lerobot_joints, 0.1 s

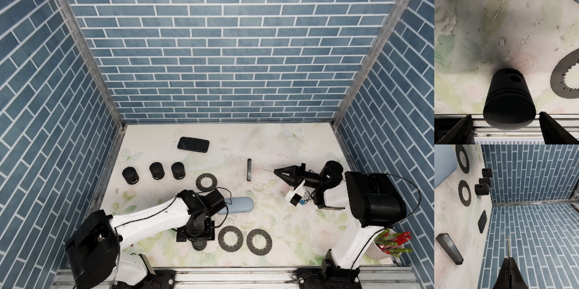R joints -5 106 31 73 -78 -91, 337 -170 156, 29 96 -1, 1 0 100, 2. L joints -54 81 51 -61 0 -55, 126 132 75, -2 1 -100, 3 -100 -1, 75. Camera -130 62 889, 64 0 -77, -1 -100 0
{"right_j1.pos": -4.6, "right_j2.pos": 106.2, "right_j3.pos": 31.1, "right_j4.pos": 73.4, "right_j5.pos": -78.2, "right_j6.pos": -91.2, "right_grip.pos": 2, "left_j1.pos": -53.9, "left_j2.pos": 80.8, "left_j3.pos": 50.8, "left_j4.pos": -61.1, "left_j5.pos": 0.4, "left_j6.pos": -55.2, "left_grip.pos": 82}

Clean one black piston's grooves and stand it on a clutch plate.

{"right_j1.pos": -4.6, "right_j2.pos": 106.2, "right_j3.pos": 31.1, "right_j4.pos": 73.4, "right_j5.pos": -78.2, "right_j6.pos": -91.2, "right_grip.pos": 0, "left_j1.pos": -53.4, "left_j2.pos": 81.2, "left_j3.pos": 50.9, "left_j4.pos": -60.2, "left_j5.pos": 0.4, "left_j6.pos": -54.7, "left_grip.pos": 81}
